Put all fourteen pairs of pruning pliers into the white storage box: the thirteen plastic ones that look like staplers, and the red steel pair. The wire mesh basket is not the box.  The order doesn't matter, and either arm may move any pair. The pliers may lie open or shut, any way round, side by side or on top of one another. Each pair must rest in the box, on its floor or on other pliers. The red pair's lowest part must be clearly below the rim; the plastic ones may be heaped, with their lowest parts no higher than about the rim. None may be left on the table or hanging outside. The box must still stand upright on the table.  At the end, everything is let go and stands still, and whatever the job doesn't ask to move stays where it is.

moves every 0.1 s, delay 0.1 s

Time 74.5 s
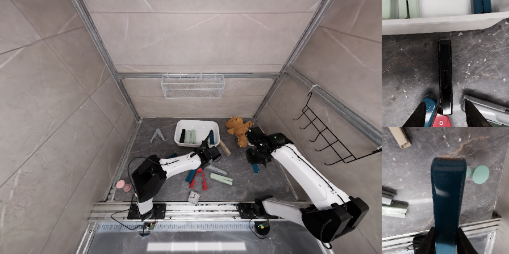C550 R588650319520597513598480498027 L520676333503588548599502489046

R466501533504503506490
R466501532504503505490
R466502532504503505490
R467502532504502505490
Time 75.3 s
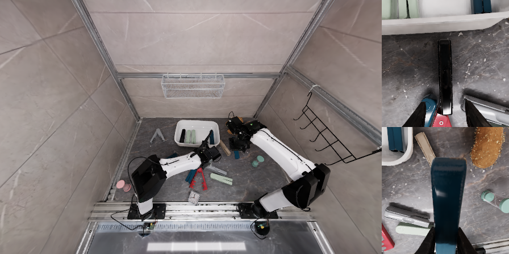C550 R566650341513597521599488495026 L520676333503588548599502489046

R467502532503501505490
R467503532503501505490
R467505531503501505490
R466506531503501504490
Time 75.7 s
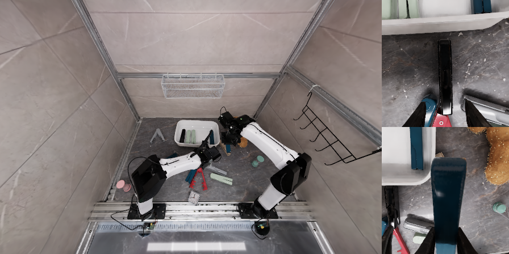C550 R556649351509596525600492494026 L520676333503588548599502489046

R466507531503501504490
R466507532502501504490
R467509531502501504490
R468511531502501503490
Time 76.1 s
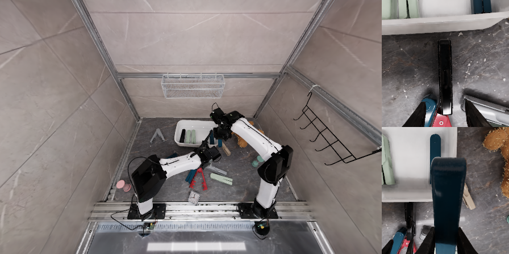C550 R545650362505595530600497494026 L520676333503588548599502489046

R480512518
R482513515499501501490
R484514514499501501490
R482513518
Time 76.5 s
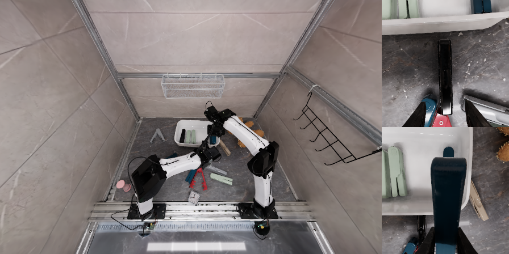C550 R538652368503595532600499493026 L520676333503588548599502489046

R487514511
R490515507498500500490
R493514505
R492513507499500501490
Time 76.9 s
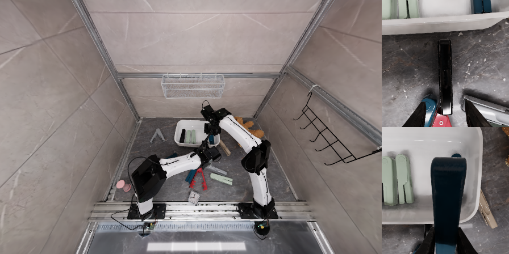C550 R535654371503595532600499492026 L520676333503588548599502489046

R492514507
R492515506
R491514508
R490513508500500501490
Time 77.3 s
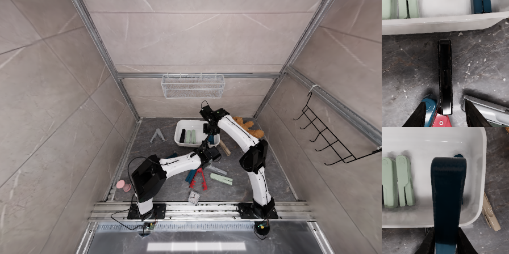C550 R534656372503595532600499492026 L520676333503588548599502489046

R491513508
R493511506
R495509505
R496508504
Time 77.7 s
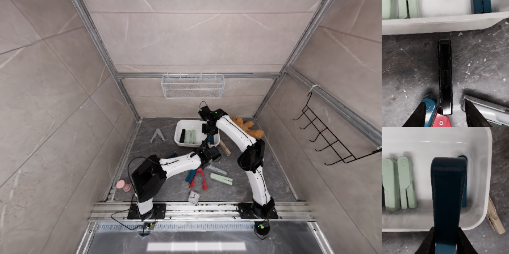C550 R533658373503595532600499492026 L520676333503588548599502489046

R496507504
R496507504
R496507504
R497507503
R498506502
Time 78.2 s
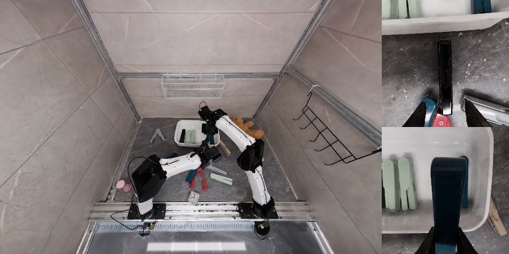C550 R532659374503595532600500492026 L520676333503588548599502489046

R499502501
hold
hold
hold
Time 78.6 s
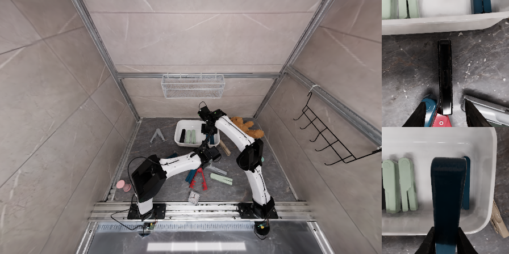C550 R532659374502595532600500492026 L520676333503588548599502489046

hold
R501510504499499500490 L501507505
R500520508497499500490 L501513510
R501531512495499500490 L502522515
R502540514493498500490 L502527519500499500500
R503539516494498500490 L502530520
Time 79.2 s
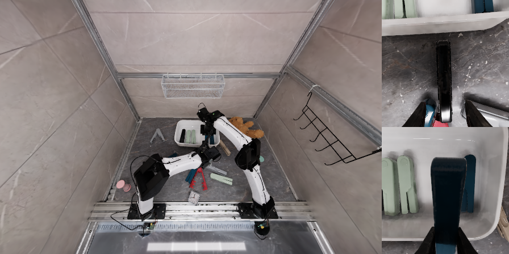C550 R530668376502596527600500493026 L520680336503588548599503490046

R504533518495498501490 L503529519
R502526517497498502490 L504525516
R502524516498497502490 L504522515
R503519511 L504516512
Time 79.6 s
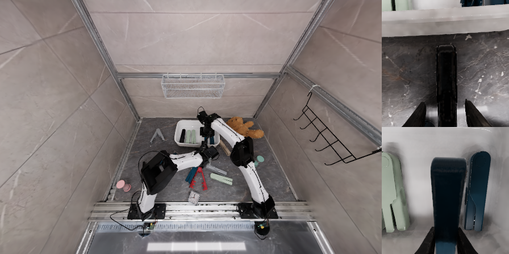C550 R531680380501598522600500495026 L521689341502588548600503491046

R503513510 L503513510
R502506507500499500514 L502508506500501499460
R503503505500499500511 L501505504500501499460
R503502503500500500510 L501504503500501500474
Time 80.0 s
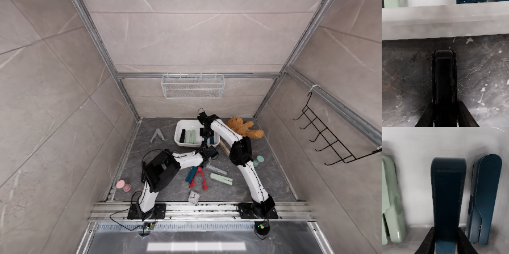C550 R530682382500597522600501496037 L521691343503588548599502490026

R505501501 L500504503500500500475
R505501501 L500504503500500500475
R505501500 L500504503500500500475
R505490498500500499500 L500499501
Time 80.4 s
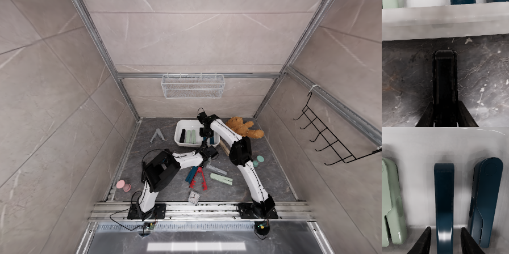C550 R530682383500597523600501495037 L521691343503588548599502490026

R504478497502500499500 L499495500
R508466492505500499500 L499490498
R512455489508500499500 L499484496
R521450485512497499500 L499479495
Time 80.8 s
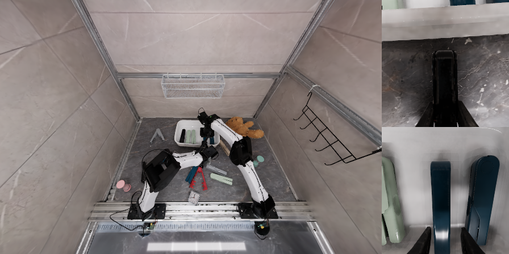C550 R533679379502598521600499496037 L521691343503588548599502490026

R526447488517494501500 L499474493
R528453489516491501505 L499467493
R529459494515490502505 L500461493
R527466497513490502506 L502453495502499497490
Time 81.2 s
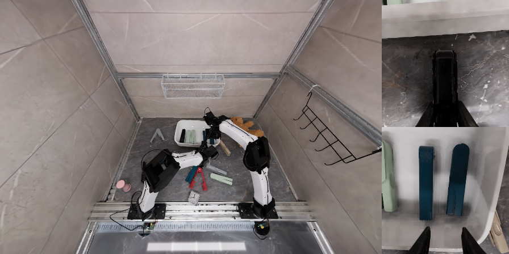C550 R543668372499595531600500503042 L520688341501589546599505490026

R527472493510489501500 L503449495503499497490
R523474491509488502500 L504444495503499497490
R520474490509488502500 L503442494502499498490
R518476490508489503500 L502440499502499498490
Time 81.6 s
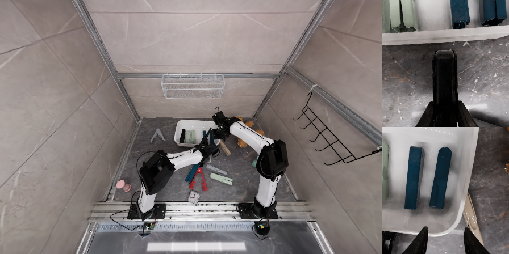C550 R551664369496594534599500511045 L521679342502589546599503490026

R517479490508489503500 L499439504
R516486490507490503500 L496444513
R515491490507490502500 L494449521
R513495492507490502500 L491458530
